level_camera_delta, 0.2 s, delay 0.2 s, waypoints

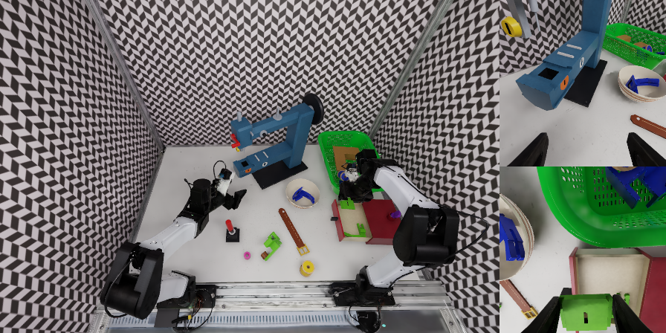R 380 760 441, -8 99 13, 100 8 -5, 55. L -64 708 468, 62 34 71, 76 -7 -64, 74. Camera 884, -1 78 63, 100 2 0

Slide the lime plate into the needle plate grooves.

R420500490496506521459 L530495485489477482499
